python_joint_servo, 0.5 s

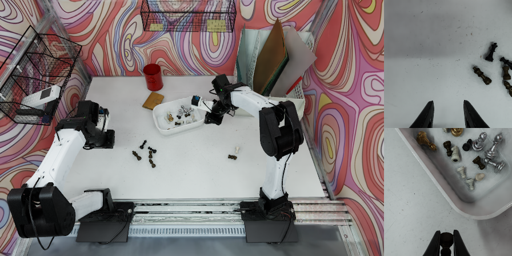R joints 22 109 82 -46 -21 -46, 365 -88 97, 12 43 -89, 95 -31 -3, 15. L joints 2 63 50 -57 1 4, 234 309 136, 33 0 -94, -1 -100 0, 38. Camera -196 -28 879, 56 1 -83, 0 -100 -1
right.servo_j([0.392, 1.910, 1.433, -0.804, -0.375, -0.807])
right.gripper.move(0.015)
left.servo_j([0.041, 1.094, 0.864, -0.992, 0.014, 0.065])
left.gripper.move(0.038)

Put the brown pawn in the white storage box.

right.servo_j([0.590, 2.208, 1.953, -0.744, -0.069, -0.093])
right.gripper.move(0.009)
left.gripper.move(0.039)
